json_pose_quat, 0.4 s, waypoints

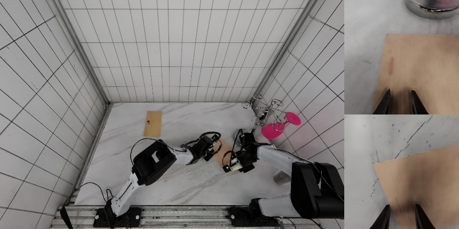R 234 -304 15, 8 3 -100, 92 38 9, 33. L 335 -174 14, 45 -62 -64, -81 -59 0, 26. Camera -51 59 800, 65 0 -76, -1 -100 0
{"right": {"position": [0.234, -0.304, 0.015], "rotation": [0.028, 0.555, 0.831, 0.034], "gripper": 0.033}, "left": {"position": [0.335, -0.174, 0.014], "rotation": [0.192, 0.808, -0.409, 0.379], "gripper": 0.026}}

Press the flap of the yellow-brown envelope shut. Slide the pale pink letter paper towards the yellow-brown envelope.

{"right": {"position": [0.243, -0.295, 0.016], "rotation": [0.033, 0.558, 0.828, 0.052]}, "left": {"position": [0.333, -0.171, 0.009], "rotation": [0.187, 0.814, -0.411, 0.365]}}
